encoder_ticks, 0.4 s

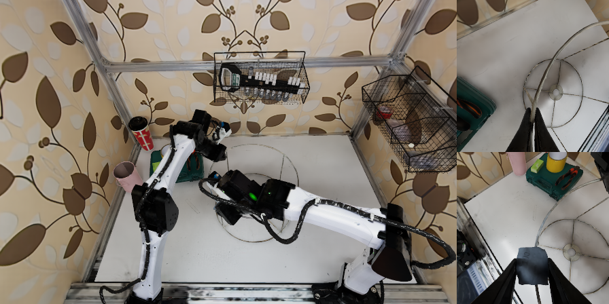R joints 58 93 84 -43 6 12, 242 54 221, 41 47 -78, 71 -70 -5, 44. L joints -23 133 138 -71 22 14, 466 41 195, 20 -50 -84, -70 -68 23, 4. Camera -107 42 879, 66 -3 -75, -9 -100 -4
2708,3106,3000,1564,2115,2189,44,1786,3558,3613,1239,2303,2211,4

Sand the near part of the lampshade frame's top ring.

2706,3185,3082,1561,2182,2254,0,1782,3568,3638,1199,2316,2220,0
